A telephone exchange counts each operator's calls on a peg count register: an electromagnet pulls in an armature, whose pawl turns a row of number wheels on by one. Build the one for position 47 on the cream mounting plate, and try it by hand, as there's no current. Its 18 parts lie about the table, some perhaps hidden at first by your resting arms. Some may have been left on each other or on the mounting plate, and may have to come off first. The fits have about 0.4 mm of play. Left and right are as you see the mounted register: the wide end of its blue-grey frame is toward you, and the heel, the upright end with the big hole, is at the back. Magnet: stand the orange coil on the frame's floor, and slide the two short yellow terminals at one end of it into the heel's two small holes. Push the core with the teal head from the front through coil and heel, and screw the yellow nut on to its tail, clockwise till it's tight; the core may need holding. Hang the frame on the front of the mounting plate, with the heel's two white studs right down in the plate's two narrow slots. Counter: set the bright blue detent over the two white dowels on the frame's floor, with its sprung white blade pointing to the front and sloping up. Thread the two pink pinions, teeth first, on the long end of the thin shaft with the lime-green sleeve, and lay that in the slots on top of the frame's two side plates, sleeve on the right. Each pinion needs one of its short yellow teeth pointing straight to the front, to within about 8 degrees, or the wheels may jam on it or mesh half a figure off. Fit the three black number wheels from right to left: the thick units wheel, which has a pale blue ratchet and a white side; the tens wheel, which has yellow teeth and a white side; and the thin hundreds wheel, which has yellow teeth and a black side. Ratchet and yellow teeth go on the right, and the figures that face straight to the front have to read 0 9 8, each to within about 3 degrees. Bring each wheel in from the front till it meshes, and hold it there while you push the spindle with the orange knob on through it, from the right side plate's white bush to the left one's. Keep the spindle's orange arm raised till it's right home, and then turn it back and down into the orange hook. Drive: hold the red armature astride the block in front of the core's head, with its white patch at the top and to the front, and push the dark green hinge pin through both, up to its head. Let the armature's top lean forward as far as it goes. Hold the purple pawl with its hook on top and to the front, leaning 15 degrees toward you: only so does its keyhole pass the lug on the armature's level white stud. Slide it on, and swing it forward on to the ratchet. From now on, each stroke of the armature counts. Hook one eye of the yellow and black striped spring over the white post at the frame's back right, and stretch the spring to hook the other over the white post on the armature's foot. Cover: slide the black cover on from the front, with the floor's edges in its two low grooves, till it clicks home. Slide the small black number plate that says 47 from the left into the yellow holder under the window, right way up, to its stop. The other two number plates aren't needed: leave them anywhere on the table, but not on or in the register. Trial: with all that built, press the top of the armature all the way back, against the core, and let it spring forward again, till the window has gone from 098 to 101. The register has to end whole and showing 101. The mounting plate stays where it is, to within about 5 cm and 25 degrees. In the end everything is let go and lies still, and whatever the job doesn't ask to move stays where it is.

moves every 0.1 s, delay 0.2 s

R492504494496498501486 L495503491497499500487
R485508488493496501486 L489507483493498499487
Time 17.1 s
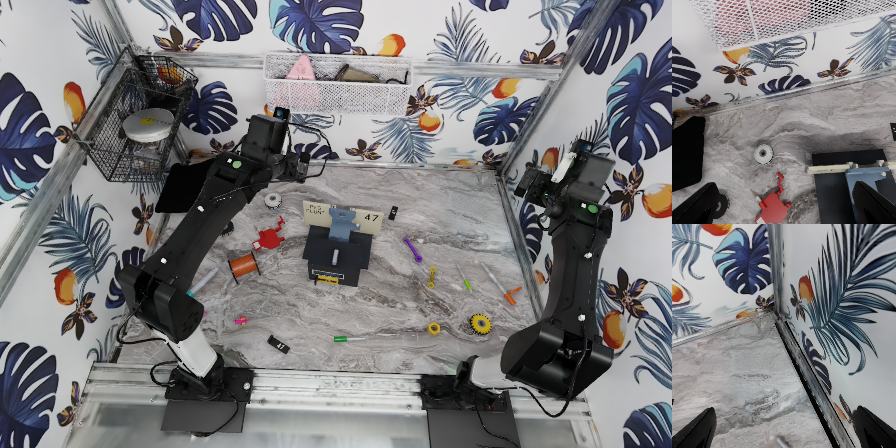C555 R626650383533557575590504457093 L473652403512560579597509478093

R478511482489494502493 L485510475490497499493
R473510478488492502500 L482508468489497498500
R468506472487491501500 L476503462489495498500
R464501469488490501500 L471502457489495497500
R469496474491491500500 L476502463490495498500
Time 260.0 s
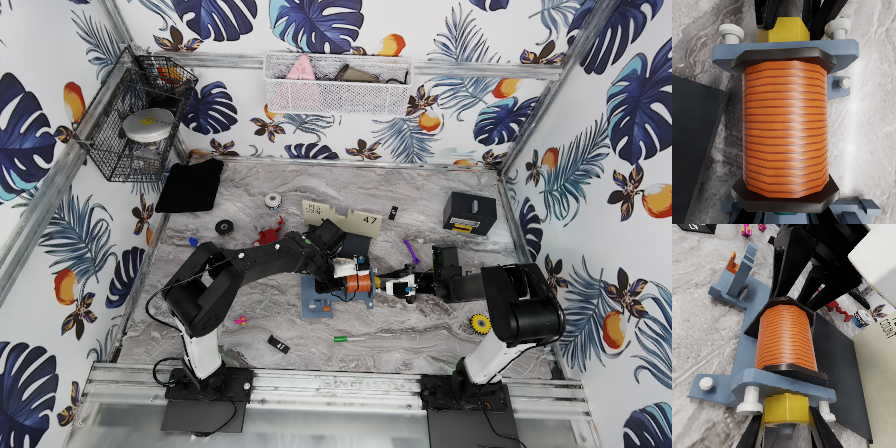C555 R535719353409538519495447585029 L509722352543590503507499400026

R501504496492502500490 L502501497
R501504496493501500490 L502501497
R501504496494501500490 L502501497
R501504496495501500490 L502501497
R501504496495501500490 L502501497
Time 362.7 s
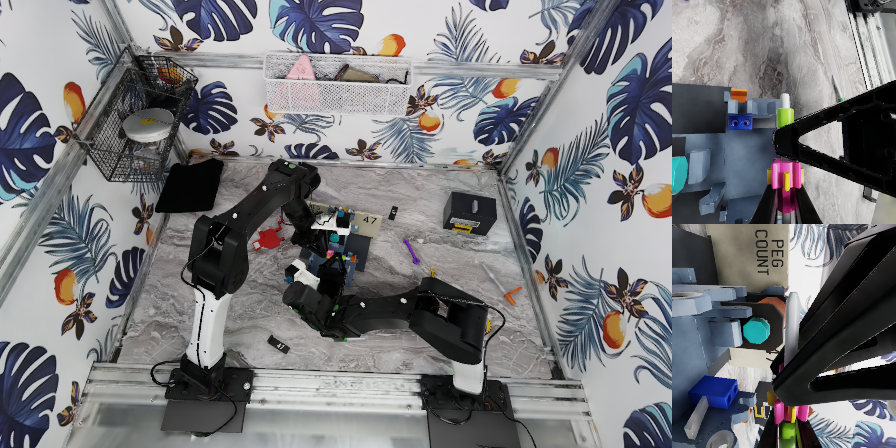C555 R507698362523516596503401516023 L498699364546581463477471407011

R498497500501498502490 L497499496
R498496501501498503494 L497499496
R498498501500497501500 L498498496
R499498500500497501500 L498498496
R499498500500497501500 L498498496
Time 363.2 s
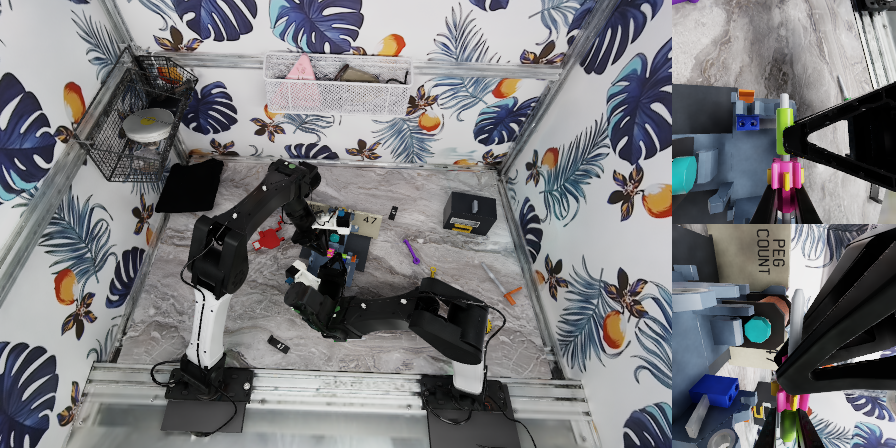C555 R507698362522516596503401515014 L498699364546581464477472407011

R499498501 L498498497
R499498501501498501500 L499499498
hold
R501499501501498501500
hold
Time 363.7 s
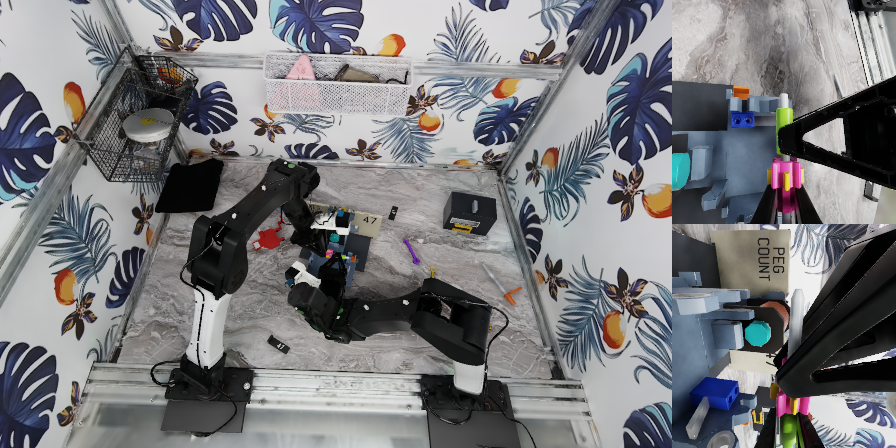C555 R507698362518516597503401515014 L497699363545581463478470407011

R501499501500498501500
hold
R500499500500498501500
hold
R501499501500498501500
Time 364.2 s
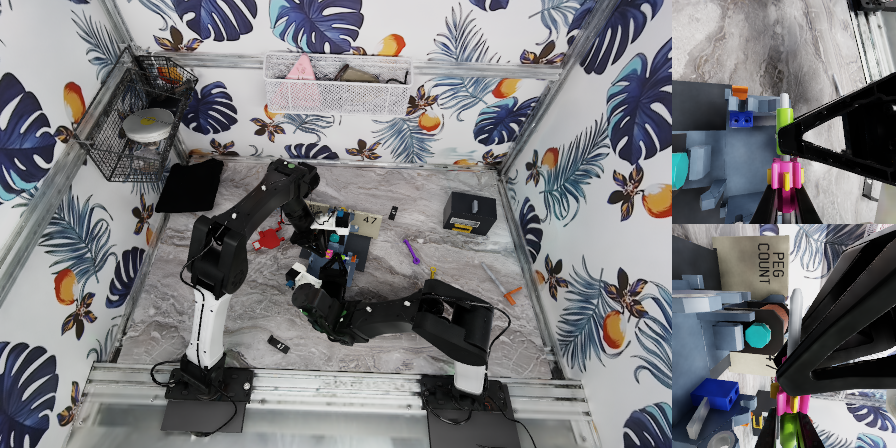C555 R507698362515516598503401516014 L497699363545581462478469407011

R501499501500498501500
R501500501500497501500
hold
R500500500500497501500
hold
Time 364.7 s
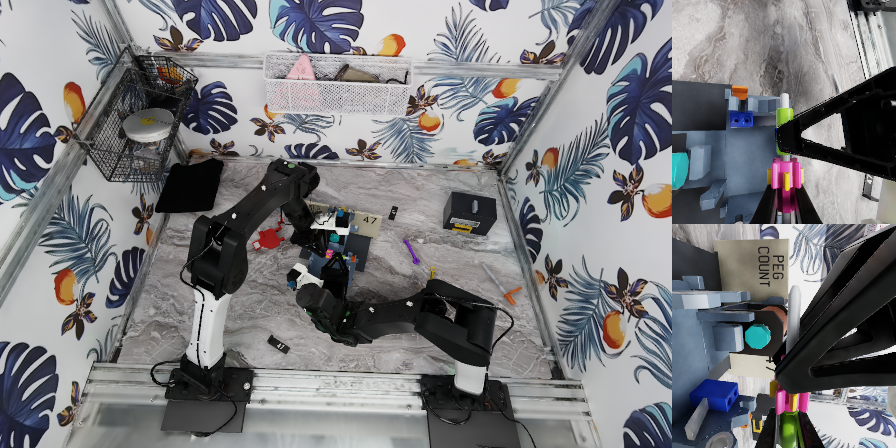C555 R507698362512516598504401516014 L497699363545581462478469407011

R500499500500497501500
hold
R500500500501497500500
hold
R500500500500497501500
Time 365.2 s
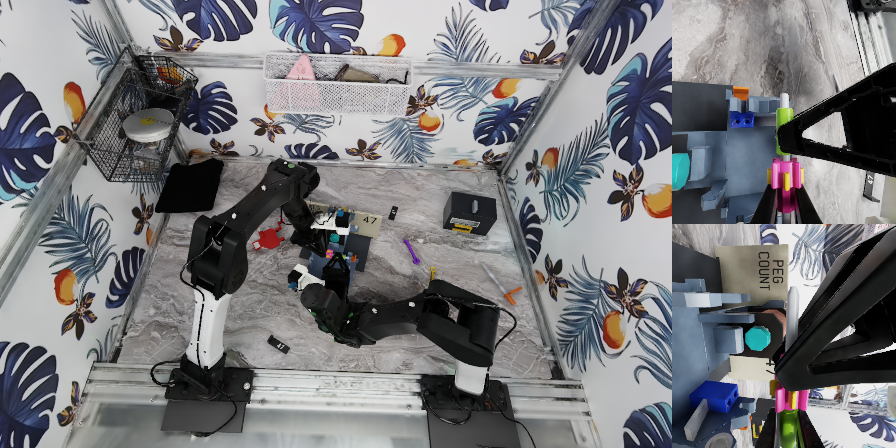C555 R507698362509516598504401516013 L498699363545581463478470407011

R499499500500497501500
R499499499500497501500
R499500499500497501500
R500501500500497500500
R500500500500497500500
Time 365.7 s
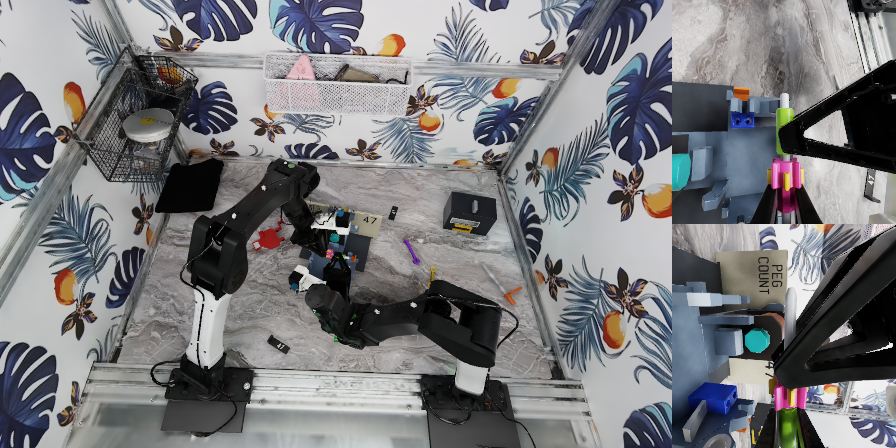C555 R507697362506516599504401516013 L498699363545581463478470407011

R500500500500497501500
R500500500500497501500
hold
hold
hold
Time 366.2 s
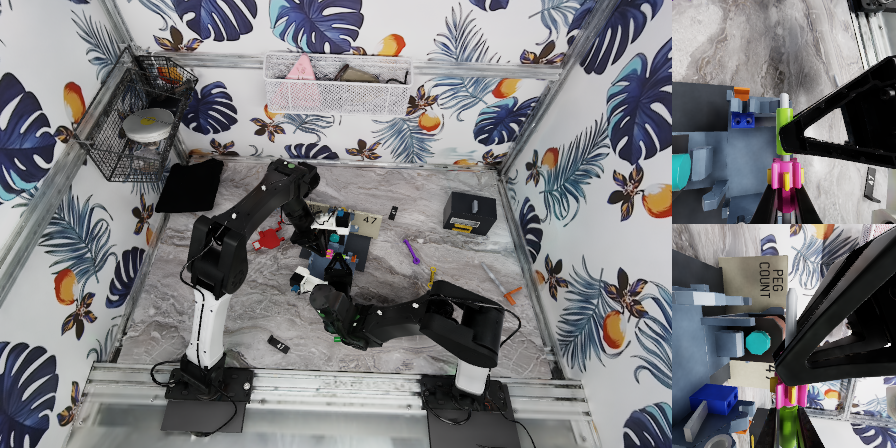C555 R507698362502516599504401516013 L498699363545581463478470407011

hold
R501501500500500500486
R501501500500500500486
R501501499500500499490
R501501500500500499490
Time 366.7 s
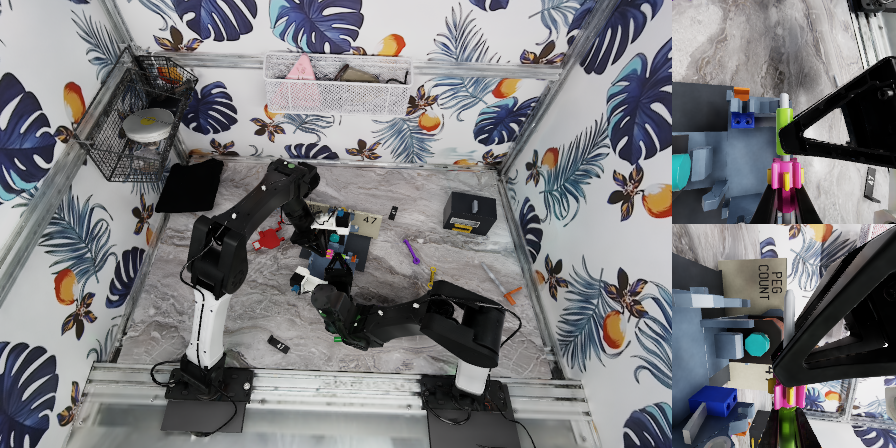C555 R507697362501516599505401516011 L498699363546581463478470407011

R500501500500500499490
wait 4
L501500499
L502500499
L503500499
L503500500
L503500500
L503500500
L503500500
L502500500
L502500500
hold
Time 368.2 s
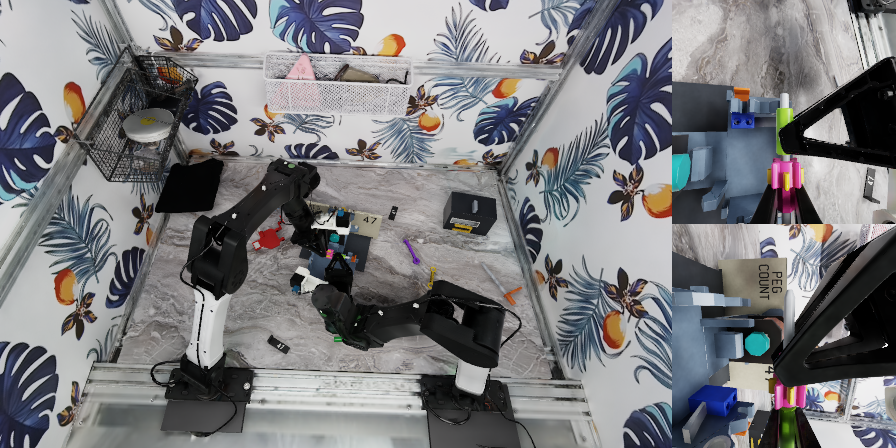C555 R507697362501516599504401516011 L498699363545581463478470407011

hold
hold
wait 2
L500500500500501500514
L500499500500501500507
L496493503502501499500
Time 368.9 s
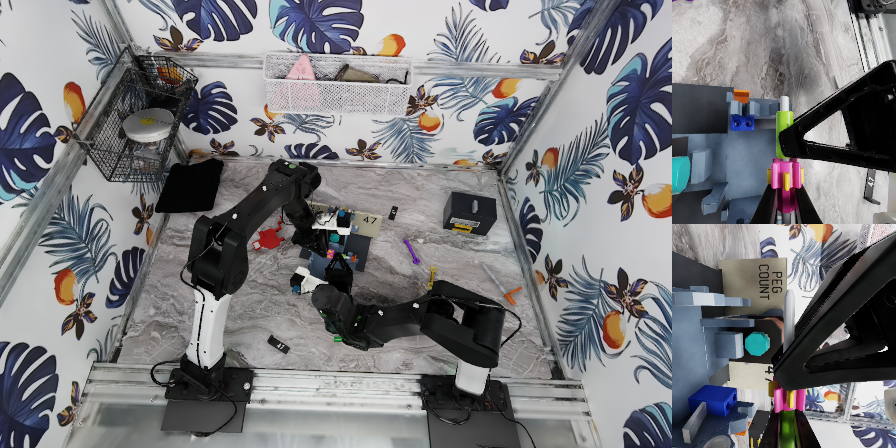C555 R507697362501516599504401516010 L498699363545581463478470407014

L491487506504501498500
L480481508508498498500
L471476509511495497500
L460479501510489499511
L455488493509486501511
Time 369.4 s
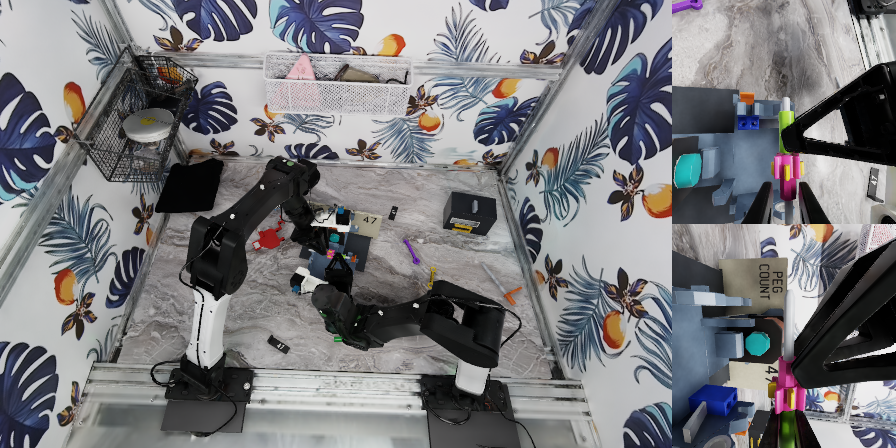C555 R507697362501516599504401516010 L496694365548581467479475406018

L460498490506486503506
L461503490505486504500
L460506491504486505500
L458507488503485505500
L457505487503485505500
